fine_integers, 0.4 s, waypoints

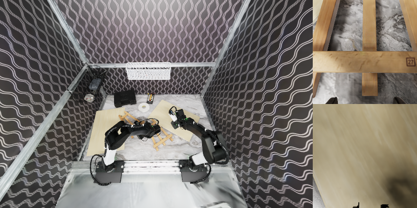R 329 -196 79, 47 18 -86, 54 -84 12, 20. L 268 114 44, 47 52 -71, 73 -68 -2, 56. Camera -128 -37 911, 63 0 -78, -1 -100 0
32885,-19640,7910,-28630,-8871,-8110,2004,26824,11371,4352,-24275,-10469,-9820,5565

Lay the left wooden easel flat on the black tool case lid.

32849,-19566,7944,-28559,-8981,-8118,1969,28584,11792,1231,-24740,-10393,-9921,4783
